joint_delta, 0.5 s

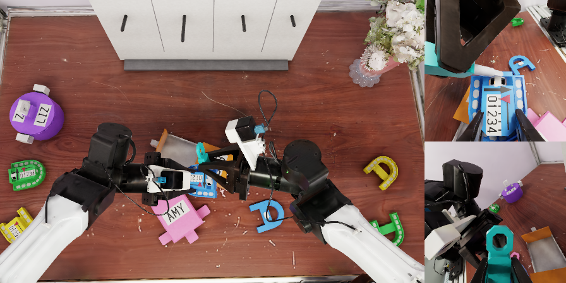R joints 33 84 40 30 -44 25, 282 3 202, 24 95 -18, 77 -30 -57, 22. L joints -24 86 48 -12 54 55, 256 42 142, 1 -89 -45, -99 6 -14, 34. Camera 159 2 859, 24 -1 -97, -2 -100 1

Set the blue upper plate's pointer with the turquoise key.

R501505500530526503478 L501504505497518510466
